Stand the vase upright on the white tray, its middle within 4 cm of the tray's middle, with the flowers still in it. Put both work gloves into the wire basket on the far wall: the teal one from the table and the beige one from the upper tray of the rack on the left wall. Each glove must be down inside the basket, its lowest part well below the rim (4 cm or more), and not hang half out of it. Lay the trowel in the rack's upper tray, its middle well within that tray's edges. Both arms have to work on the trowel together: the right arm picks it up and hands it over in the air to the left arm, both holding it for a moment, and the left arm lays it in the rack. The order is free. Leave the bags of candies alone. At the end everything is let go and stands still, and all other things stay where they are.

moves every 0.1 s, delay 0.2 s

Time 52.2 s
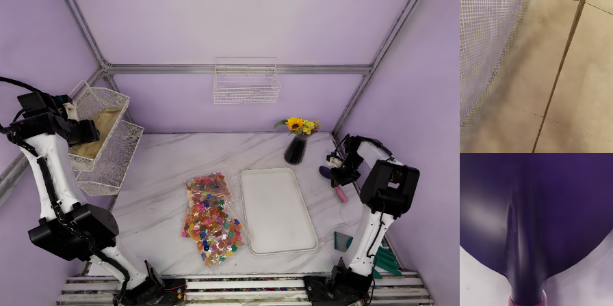C550 R624694364501599489597501522042 L378618368477571566594498534054

R496515497 L501516495497500500500
R496515497 L501518495496500499500
R496512497 L501517495495499499500
R496509498 L501517495495499498500
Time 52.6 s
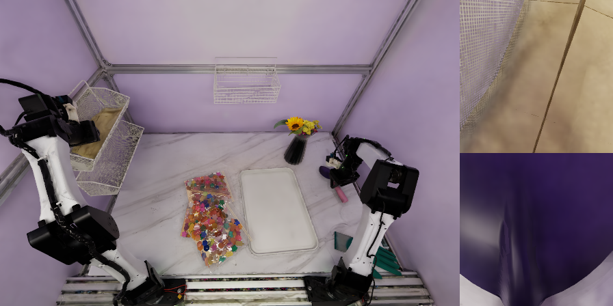C550 R624696364501599490597501522042 L378618369476569568594499534054

R496507497 L502517494494499498500
R496507496 L502518494494499498500
R496505497 L502517493494499498500
R497504498 L502517493494499498500
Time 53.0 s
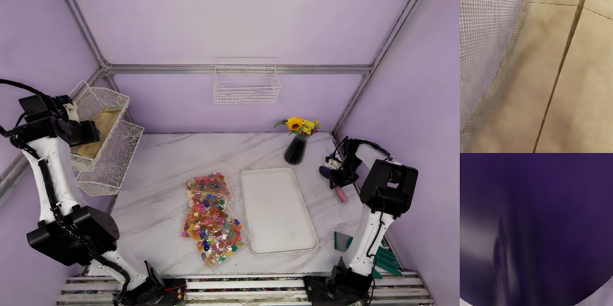C550 R624698363502599489598500522042 L378618369476569569594499534054

R497503498 L503517494494500498500
R497503498 L503517494494500497500
R497503498 L502516494494500497500
R497503498 L502515495494499497500
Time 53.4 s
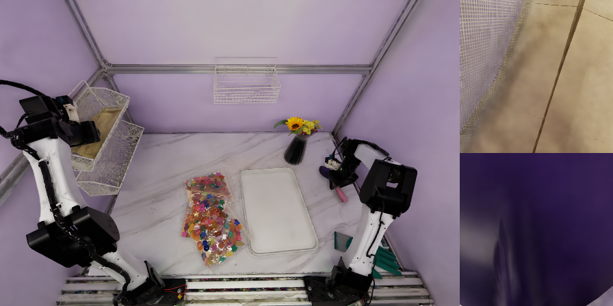C550 R624698363503599489598499521042 L378618369476568569594500533054

R498503498 L502514495494499497500
R498503498 L502514495494499497500
R497503498 L502514495494499497500
R497503498 L502513495494499497500
